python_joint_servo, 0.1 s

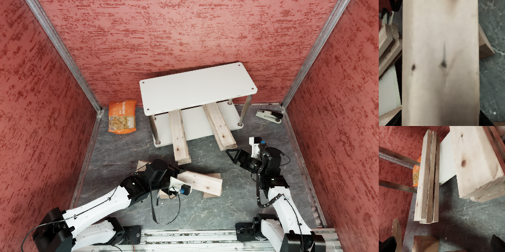R joints -5 57 26 1 -45 39, 293 -211 178, 66 65 -37, 11 -58 -81, 93. L joints -49 69 39 -10 13 62, 199 16 157, 32 -71 -63, -77 19 -61, 64. Camera -99 -18 1005, 56 0 -83, -3 -100 -2
right.servo_j([-0.080, 1.000, 0.450, 0.022, -0.784, 0.675])
right.gripper.move(0.093)
left.servo_j([-0.856, 1.207, 0.682, -0.176, 0.221, 1.075])
left.gripper.move(0.064)

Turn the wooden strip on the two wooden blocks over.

right.servo_j([0.004, 0.959, 0.433, 0.053, -0.926, 0.863])
left.servo_j([-0.802, 1.121, 0.582, 0.083, 0.322, 1.253])
left.gripper.move(0.047)
